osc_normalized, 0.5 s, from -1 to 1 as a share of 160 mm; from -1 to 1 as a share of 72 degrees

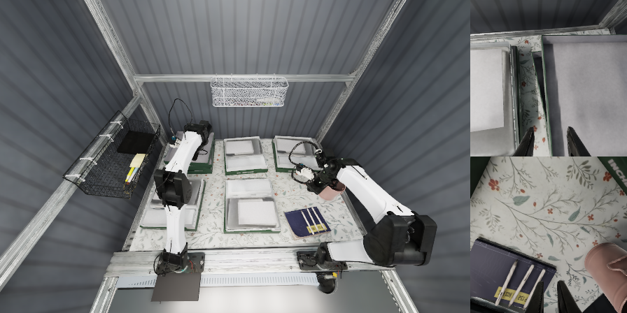R 281 -306 136, 13 0 -99, 60 -80 8, 12. L 455 320 195, 19 58 -79, 98 -16 11, 29. Camera -46 68 798, 63 0 -78, -1 -100 -1

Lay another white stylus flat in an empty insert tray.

[-0.588, 0.064, -0.174, 0.028, 0.067, -0.247, 0.74, 0.017, 0.015, -0.124, 0.004, 0.025, 0.018, 0.34]
